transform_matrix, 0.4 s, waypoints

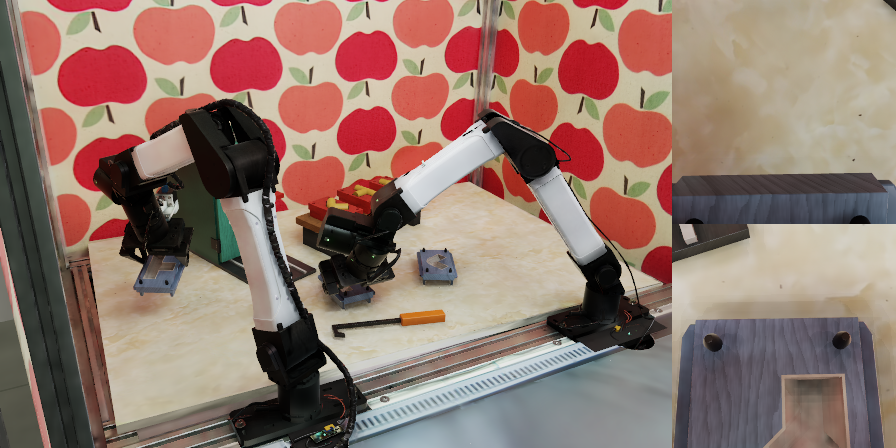R 282 83 29, 64 -2 -77, 0 -100 2, 92. L 408 410 96, 40 -24 -88, -49 -87 2, 78. Camera -699 577 632, 83 -40 -40, -43 -90 0
right matrix: 0.771 0.000 0.637 0.282 0.014 -1.000 -0.017 0.083 0.637 0.022 -0.771 0.029; gripper: 0.092
left matrix: 0.774 -0.488 0.403 0.408 -0.422 -0.873 -0.245 0.410 0.471 0.019 -0.882 0.096; gripper: 0.078

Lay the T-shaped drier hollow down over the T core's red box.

right matrix: 0.772 0.002 0.636 0.258 -0.011 -1.000 0.016 0.076 0.636 -0.020 -0.771 0.079; gripper: 0.093
left matrix: 0.732 -0.379 0.567 0.405 -0.204 -0.915 -0.348 0.349 0.650 0.139 -0.747 0.128; gripper: 0.067
